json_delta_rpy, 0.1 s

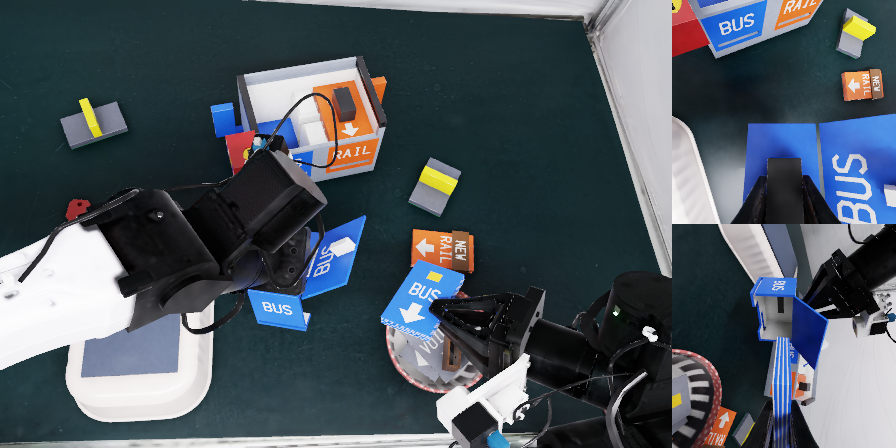R 156 -163 179, 50 77 -40, 36 23 90, 9. L 240 -1 148, 40 -33 -86, -24 -94 25, 22. Camera 1 2 714, 43 -10 -90, -5 -99 9

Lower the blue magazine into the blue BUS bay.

{"right": {"position": {"x": 1.4, "y": 0.8, "z": -0.1}, "rotation": {"roll": 0.1, "pitch": 0.1, "yaw": -0.3}, "grip": 0.00}, "left": {"rotation": {"roll": 0.0, "pitch": 0.0, "yaw": 0.2}, "grip": 0.00}}
